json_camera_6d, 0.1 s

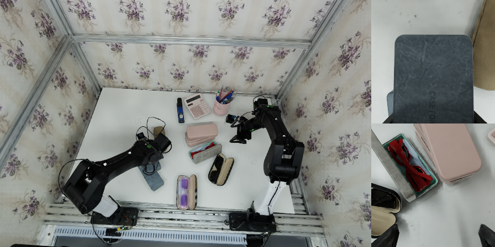R 233 50 1001, -59 36 73, 18 -82 55, 86. L -180 162 983, -22 16 96, 89 -38 26, 65. Camera 995, 1 -54 -84
{"right": {"position": [0.233, 0.050, 1.001], "rotation": [-0.789, -0.453, -0.415, 0.181, -0.817, 0.547], "gripper": 0.086}, "left": {"position": [-0.180, 0.162, 0.983], "rotation": [-0.409, -0.910, 0.064, 0.887, -0.380, 0.263], "gripper": 0.065}}

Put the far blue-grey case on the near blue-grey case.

{"right": {"position": [0.233, 0.050, 1.001], "rotation": [-0.790, -0.452, -0.414, 0.180, -0.817, 0.548], "gripper": 0.086}, "left": {"position": [-0.187, 0.162, 0.971], "rotation": [-0.431, -0.902, 0.013, 0.866, -0.410, 0.285], "gripper": 0.045}}
